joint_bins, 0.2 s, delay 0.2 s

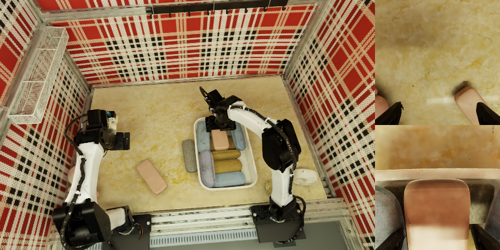R joints 28 117 92 -56 6 27, 383 -117 81, 19 -1 -98, 0 -100 1, 79. L joints 6 74 64 -56 3 7, 299 324 176, 40 -3 -92, -5 -100 1, 89. Camera -115 46 977, 51 -2 -86, -7 -100 -2

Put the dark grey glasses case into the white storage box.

131 124 144 108 129 131 216 128 128 128 128 128 128 245
